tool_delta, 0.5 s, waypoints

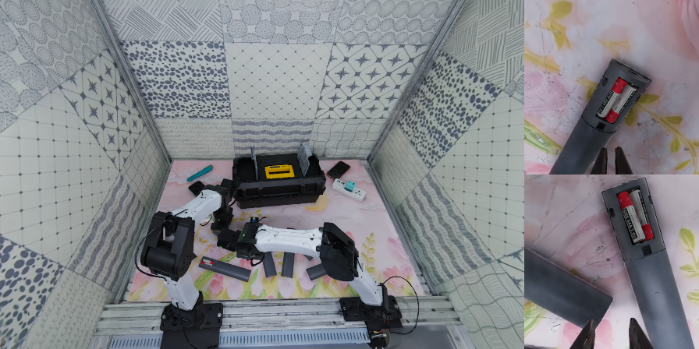R -18 825 316, 7 95 31, 99 -4 -10, 24. L -142 813 404, -3 100 1, 14 -1 99, 5. Camera 877, 1 76 65, 100 -2 0

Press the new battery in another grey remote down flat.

R468572488495486544501 L380502477499494534499
